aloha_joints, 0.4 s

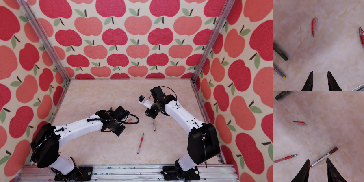R joints 22 90 70 -48 -13 -30, 321 -134 133, 25 34 -90, 82 -58 1, 34. L joints -49 92 65 -48 -4 -11, 231 55 87, 22 -15 -96, -62 -78 -2, 29. Camera -117 -56 886, 64 0 -77, -1 -100 -1
[-0.856, 1.610, 1.135, -0.833, -0.075, -0.188, 0.31, 0.376, 1.567, 1.227, -0.838, -0.226, -0.530, 0.37]

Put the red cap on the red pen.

[-1.246, 1.768, 1.221, -0.755, -0.335, -0.838, 0.31, 0.427, 1.904, 1.525, -1.054, -0.440, -1.238, 0.37]
